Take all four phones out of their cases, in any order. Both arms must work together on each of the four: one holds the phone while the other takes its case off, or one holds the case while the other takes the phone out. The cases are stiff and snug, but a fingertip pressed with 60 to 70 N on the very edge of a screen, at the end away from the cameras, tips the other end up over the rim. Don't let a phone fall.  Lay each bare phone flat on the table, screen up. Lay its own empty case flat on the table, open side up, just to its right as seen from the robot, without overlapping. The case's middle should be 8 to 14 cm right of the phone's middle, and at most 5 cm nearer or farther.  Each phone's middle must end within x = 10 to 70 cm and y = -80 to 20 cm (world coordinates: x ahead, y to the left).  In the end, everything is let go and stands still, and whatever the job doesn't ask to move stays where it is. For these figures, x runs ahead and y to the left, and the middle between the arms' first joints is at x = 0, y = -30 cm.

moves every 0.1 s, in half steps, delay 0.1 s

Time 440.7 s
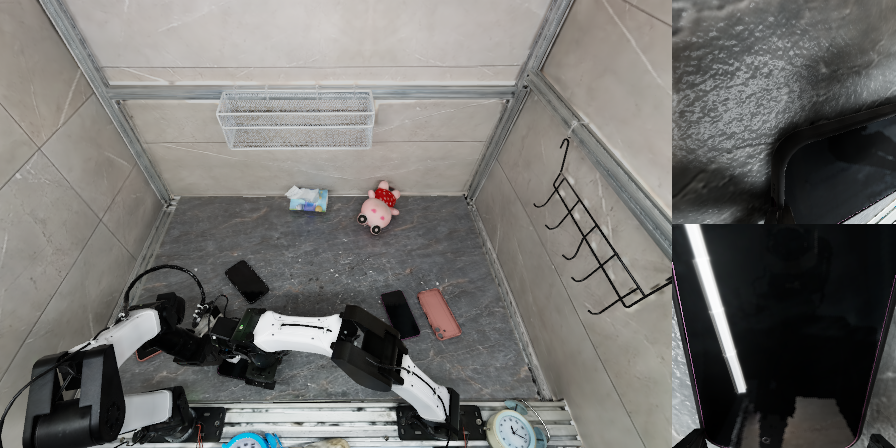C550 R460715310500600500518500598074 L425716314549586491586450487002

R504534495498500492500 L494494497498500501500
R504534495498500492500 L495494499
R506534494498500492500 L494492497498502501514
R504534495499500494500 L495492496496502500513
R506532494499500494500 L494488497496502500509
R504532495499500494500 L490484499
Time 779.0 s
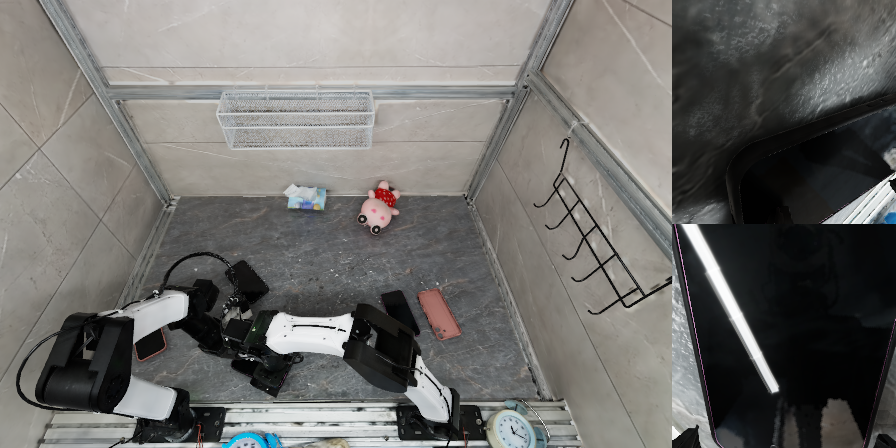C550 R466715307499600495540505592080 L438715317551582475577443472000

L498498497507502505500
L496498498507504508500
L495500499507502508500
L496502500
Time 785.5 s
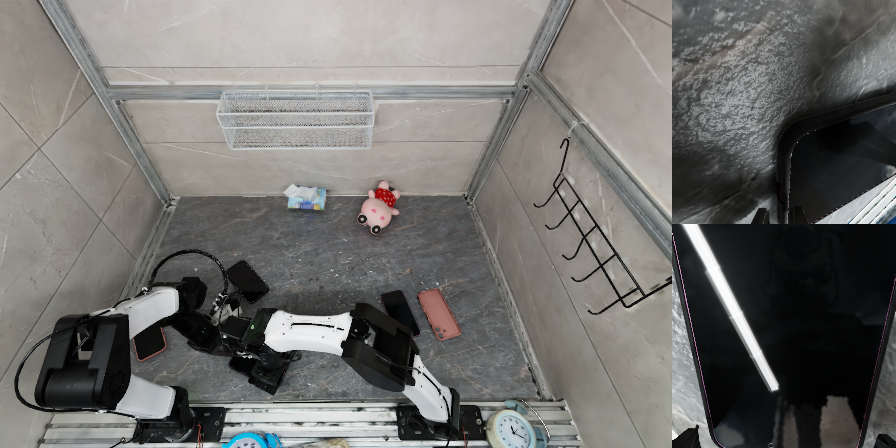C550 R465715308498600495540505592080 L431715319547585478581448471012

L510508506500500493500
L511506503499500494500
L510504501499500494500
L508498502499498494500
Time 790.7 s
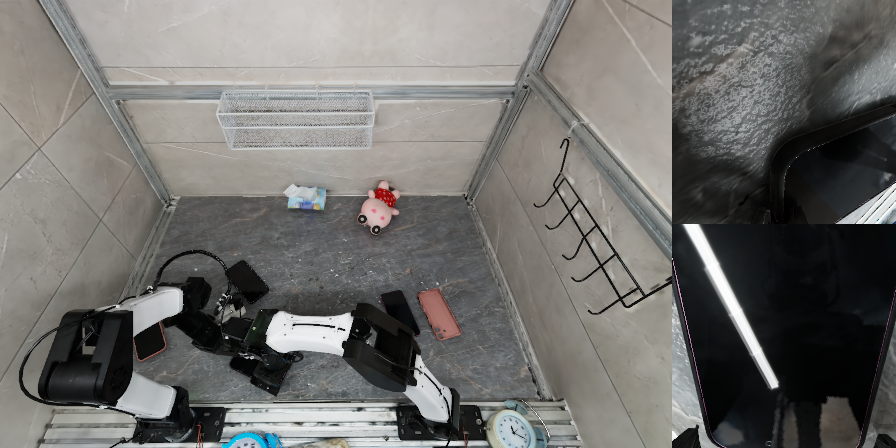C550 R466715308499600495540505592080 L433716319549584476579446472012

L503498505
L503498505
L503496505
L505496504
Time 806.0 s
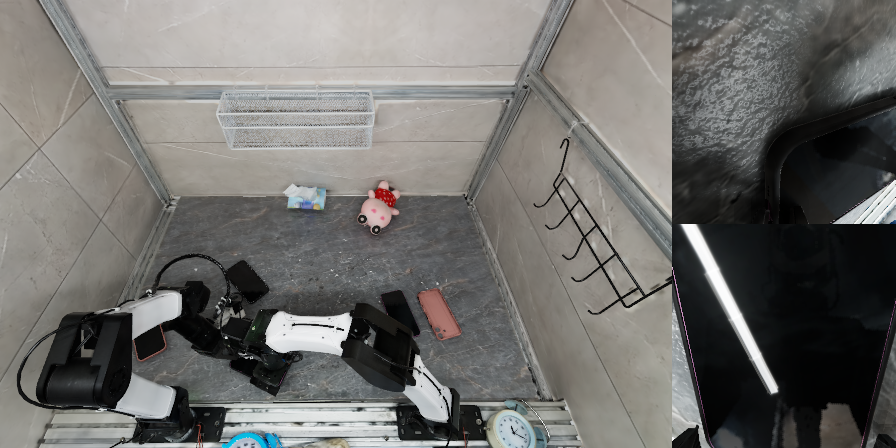C550 R465715308498600495540505592080 L433717317551583477579445473012

L496544498503506510500
L496544498503506510500
L496544498503506510500
L496544498503506510500
R504504500 L496544498503506510500
R504504500 L496544498503506510500
R508506498 L496544498503506510500
R510504497 L496544498503506510500
R510504497 L496544498503506510500
R510504497 L496544498503506510500
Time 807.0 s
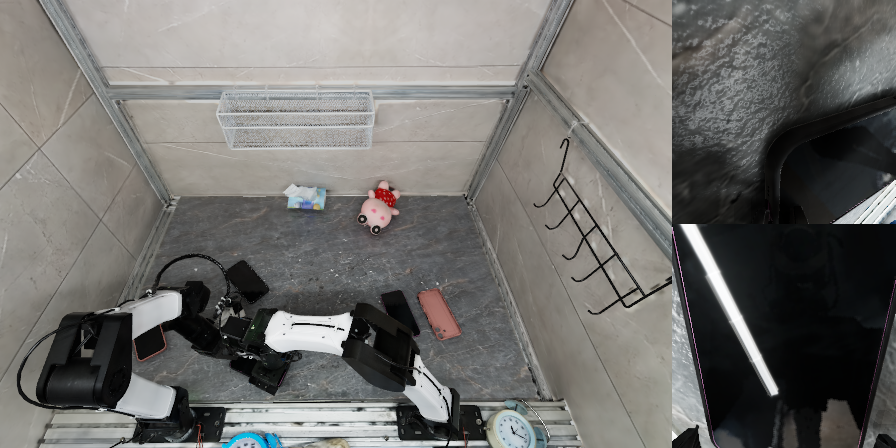C550 R465715308498600495540505592080 L433717317551583477579445473012

R508502498 L496544498503506510500
R508502498 L496544498503506510500
R506500499 L496544498503506510500
R502496499 L496544498503506510500
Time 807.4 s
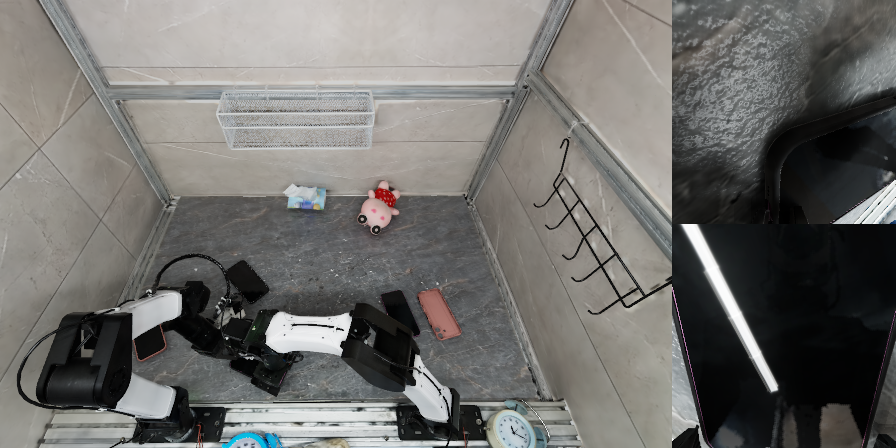C550 R467716308500600494540505592080 L433717317551583477579445473012

R497494499 L496544498503506510500
R496494500 L496544498503506510500
L496544498503506510500
L496544498503506510500
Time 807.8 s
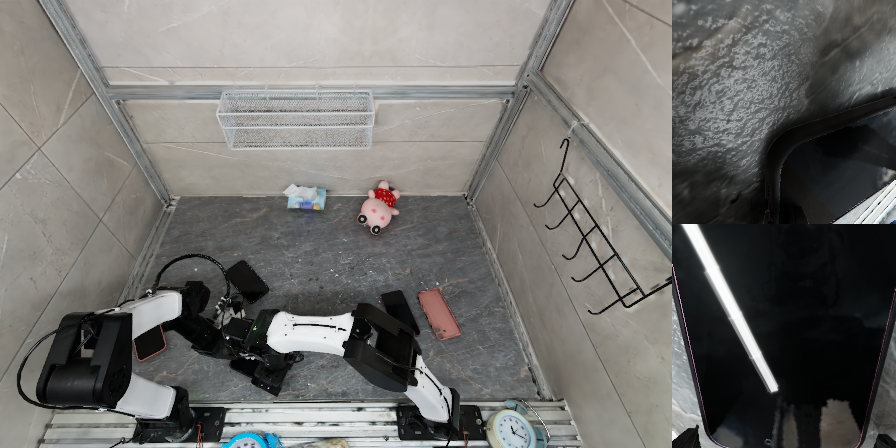C550 R467715308499600495540505592080 L433717317551583477579445473012

L496544498503506510500
L496544498503506510488
L496544498503506510488
L495540499503506510490
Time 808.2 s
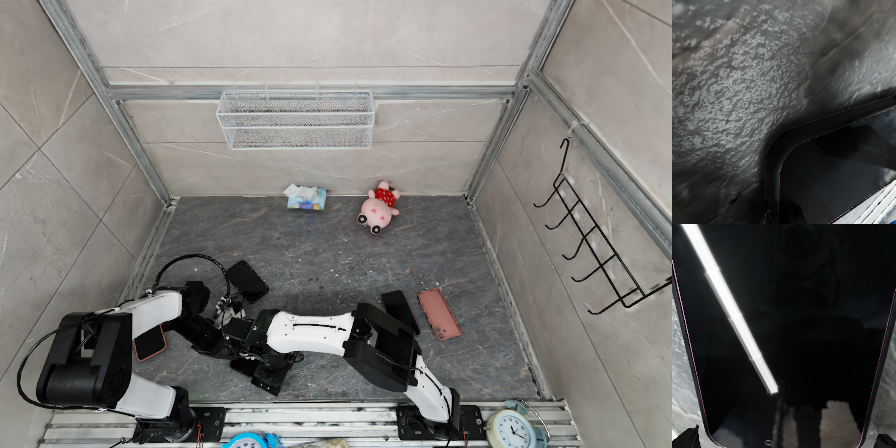C550 R467715308499600495540505592080 L434716317551583477578444473003

L500500500500500500504
L500500500500500500506
L497500499500500500505
hold
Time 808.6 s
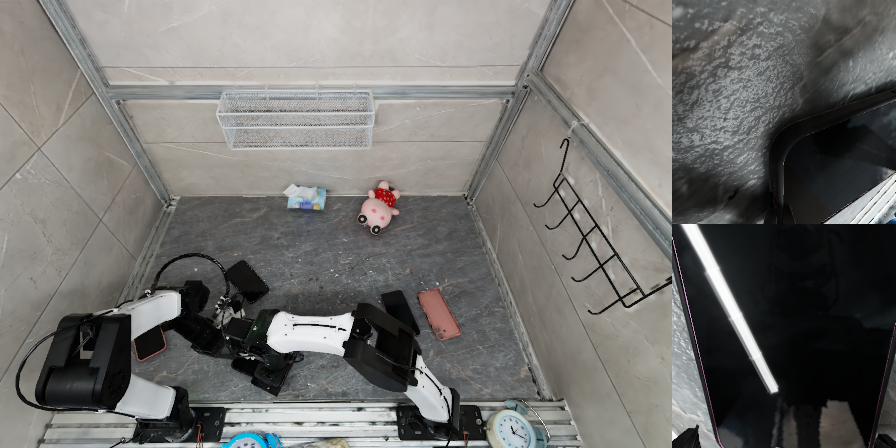C550 R467715308499600495540505592080 L433716317551583477578444472002

hold
L499508498501502502500
L499518498502504503500
L499516498
L497522499503504505500
L495528499503504505500
L495532499504504507500
L494538497502506508500
L494544497503508510500
L493546495503508510500
L493546495503508510500
L493546495503508510500
L493546495503508510500
L493546495503508510500
L493546495503508510500
L493546495503508510500
L493546495503508510500
L494544497504508511500
L495534496501504506500
L496522498500500500500
L499510498500502500511
L500498500499502503511
L503494505500504504506
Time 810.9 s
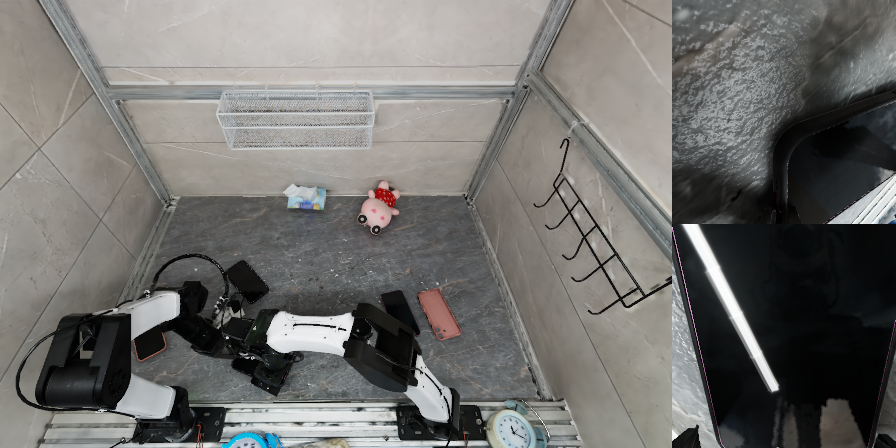C550 R467715308499600495540505592080 L433716318552582478578443472012

L505490509501502506500
L503492510503502505500
L500496512503500505500
L498500508501500506500
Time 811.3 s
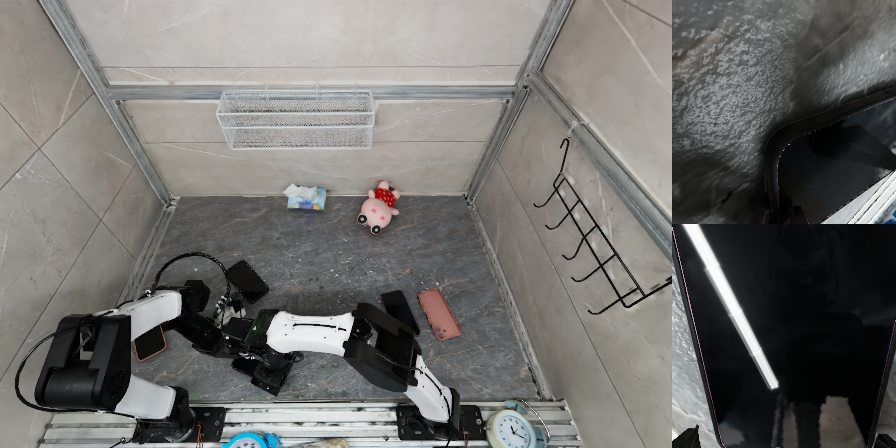C550 R467715308499600495540505592080 L434715318552583478577444471012

L498500508501500506500
L498500508
L498500508
L498500508
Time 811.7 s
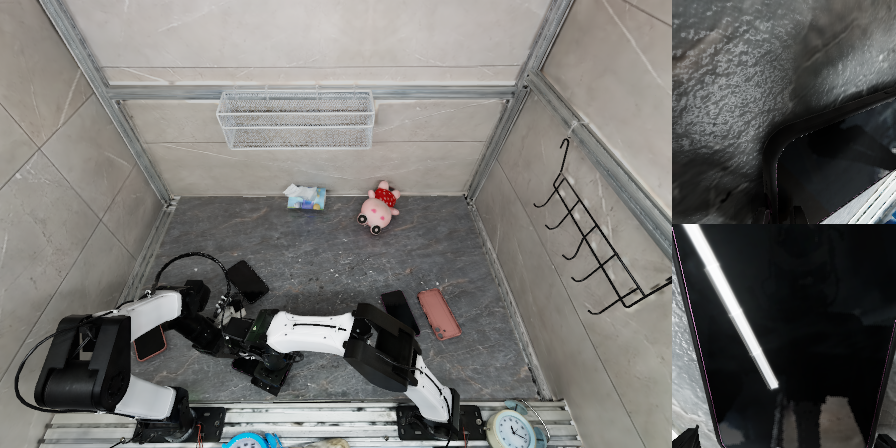C550 R467715308499600495540505592080 L434716318551583478578444471012

L498500508
L497500506
L498500504
hold
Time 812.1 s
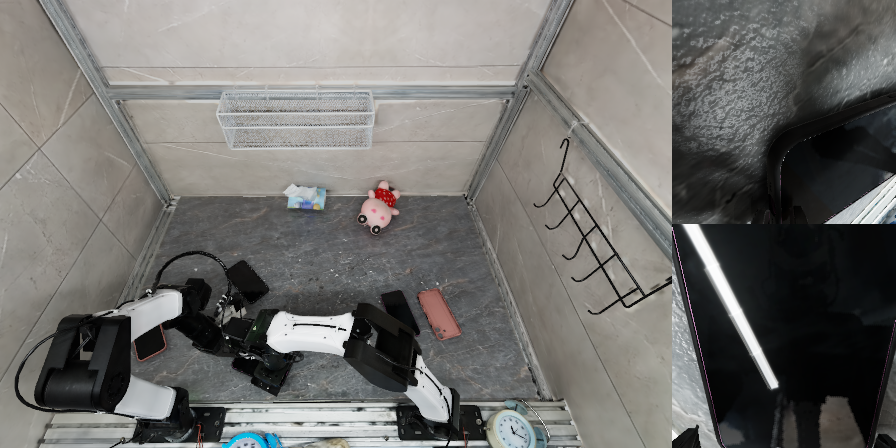C550 R467715308499600495540505592080 L434715318550584478579446471012

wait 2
L506502503
L510504506
L510504506
L506504506
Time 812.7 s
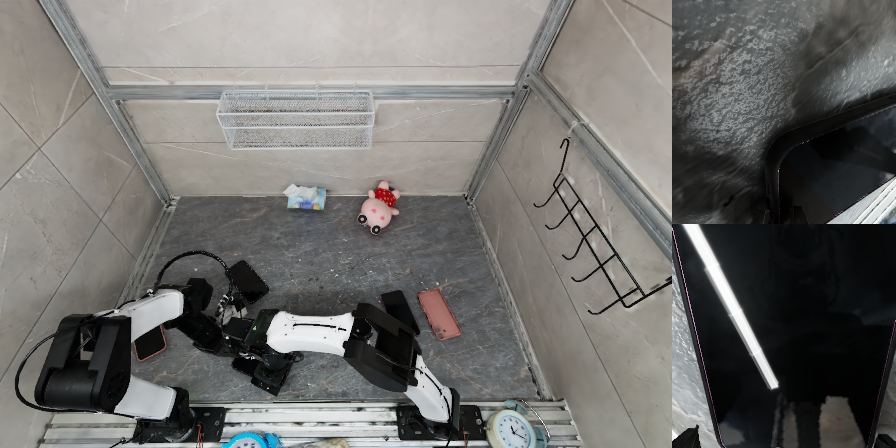C550 R467715308499600495540505592080 L435716319549584478579446470012

L503504505
L502504503
L501504502
hold
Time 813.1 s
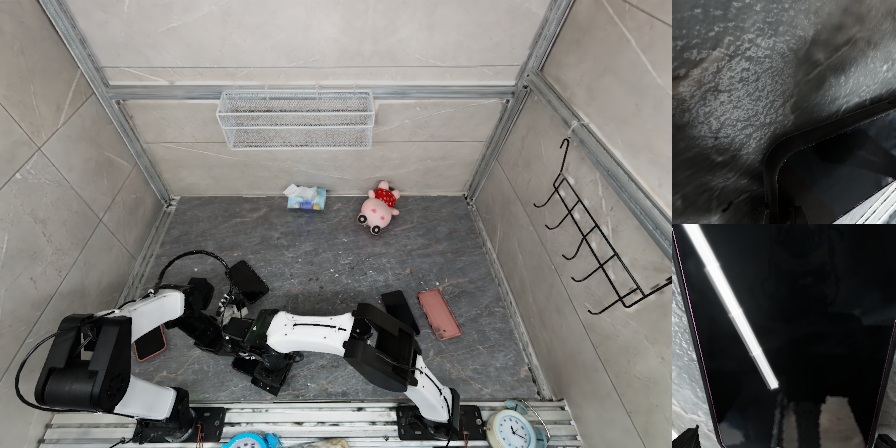C550 R467715308499600495540505592080 L435716319549585478579447470012

hold
hold
hold
L502498499
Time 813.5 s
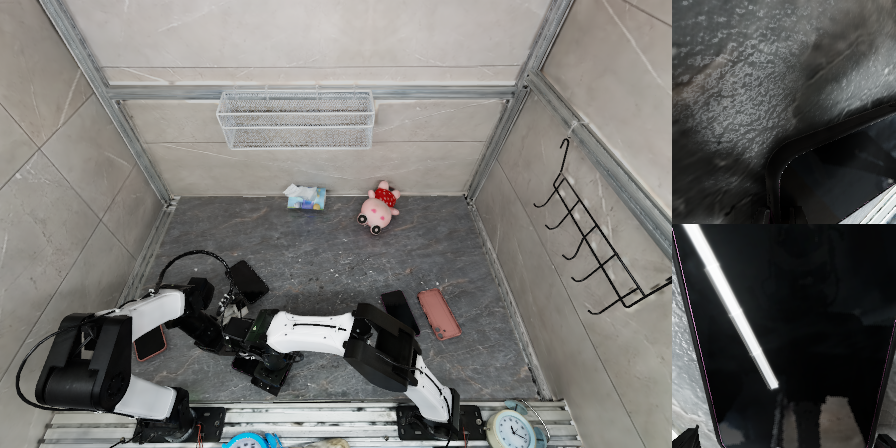C550 R467715308499600495540505592080 L435716319549585479579447470012

L502494499
L502494492
L503494485
L502494480
L503494473
L504496467
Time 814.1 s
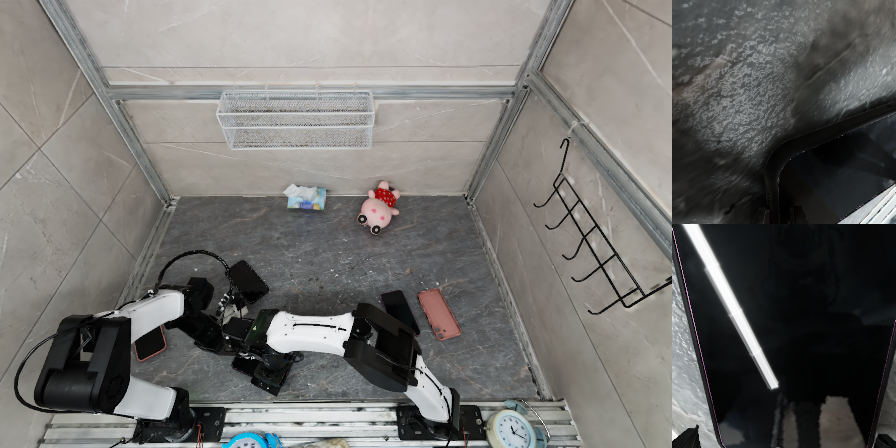C550 R467715308499600495540505592080 L435716319549585480579447470012

L503502470
L503504477
L503504482
L502504483
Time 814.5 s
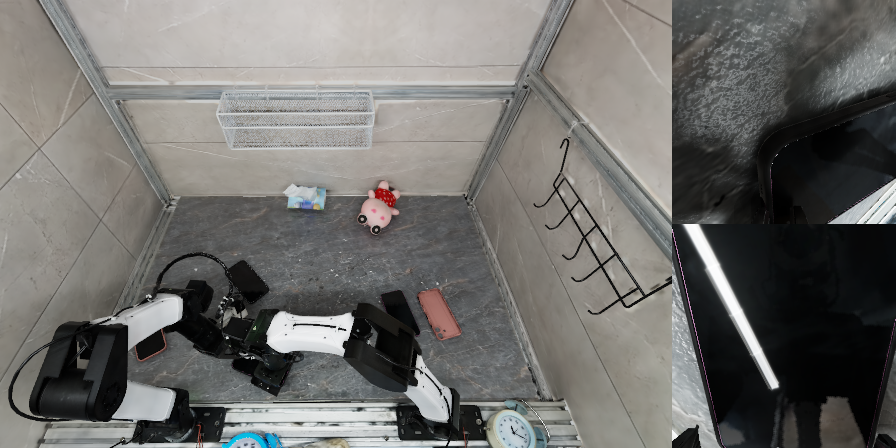C550 R467715308499600495540505592080 L435716318549585480579447469012

L502504483
L502502483
L502502483
L503502485
L503500489
L503498494
